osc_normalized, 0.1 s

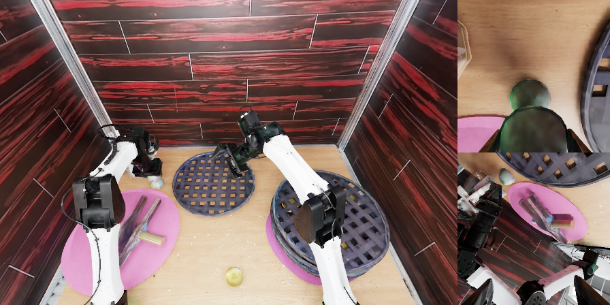R 401 35 238, -5 79 -61, -75 -43 -50, 76. L 504 326 75, 23 -2 -97, 3 -100 2, 59. Camera -75 -27 796, 70 3 -71, 2 -100 -3

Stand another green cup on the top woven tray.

[0.000, 0.000, 0.000, 0.000, 0.000, 0.000, -0.61, -0.083, -0.115, 0.087, -0.113, -0.112, 0.060, -0.23]
